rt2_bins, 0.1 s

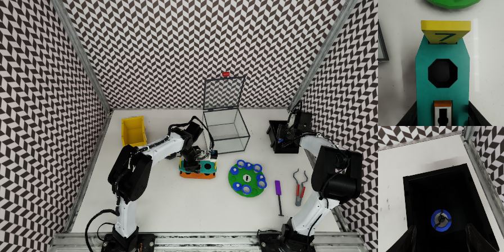R 476 -419 109, 68 -16 -72, -23 -97 0, 59. L 303 29 80, -4 -36 -93, -100 6 3, 56. Camera -117 62 886, 63 1 -77, 0 -100 -1

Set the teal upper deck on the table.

0 128 128 128 128 128 128 94 128 128 138 128 128 128 124
